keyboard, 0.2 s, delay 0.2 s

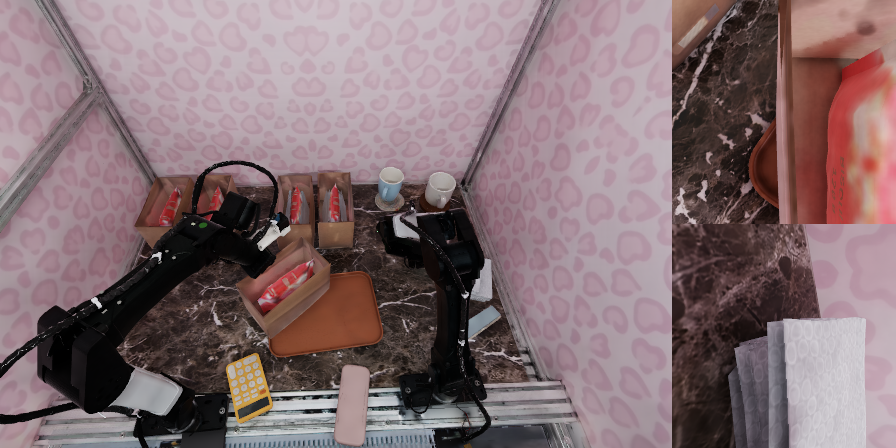R 326 825 508, 87 49 6, 50 -85 -18, 53. L -159 690 414, 34 89 29, 68 -2 -73, 4. Camera 881, 1 79 61, 100 -1 0

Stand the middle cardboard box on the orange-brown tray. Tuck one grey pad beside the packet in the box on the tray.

R> d16 f1 s8 k1 L> d42 f6 w3 i1 e9 l1 x1
